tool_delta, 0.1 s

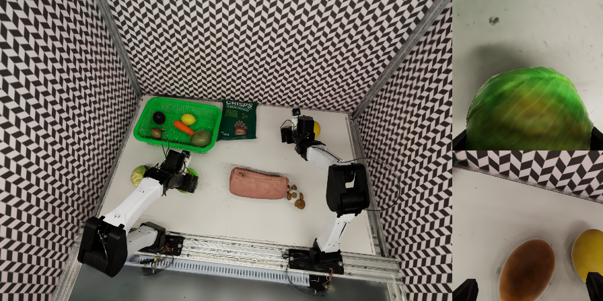R 330 877 634, 8 60 80, 98 -21 6, 90. L -154 904 389, 17 91 37, 95 -5 -30, 92. Camera 978, 2 86 51, 100 -2 0

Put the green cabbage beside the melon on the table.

R500500500500500500501 L496500510500502500459
